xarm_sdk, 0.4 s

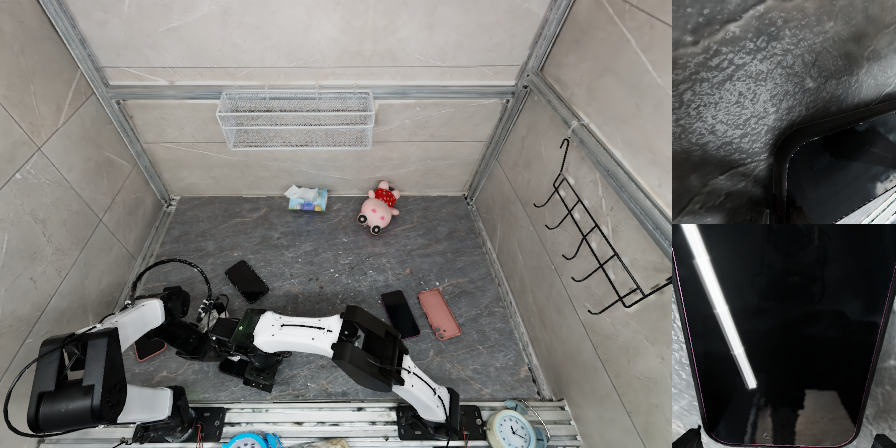R 119 103 28, -1 -1 -100, 96 -27 -1, 78. L 150 248 20, -14 -49 -86, -21 -84 51, 13. Camera -117 -57 888, 64 -1 -77, -1 -100 0
right.set_servo_cartesian([119.2, 102.7, 27.8, -179.6, 0.9, 74.6])
right.set_gripper_position(726)
left.set_servo_cartesian([149.7, 247.7, 19.9, 149.5, 0.9, -14.5])
left.set_gripper_position(119)

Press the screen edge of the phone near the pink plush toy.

right.set_servo_cartesian([119.4, 105.0, 28.9, -179.6, 0.7, 74.7])
right.set_gripper_position(731)
left.set_servo_cartesian([145.7, 250.4, 6.8, 151.0, 1.6, -15.3])
left.set_gripper_position(120)
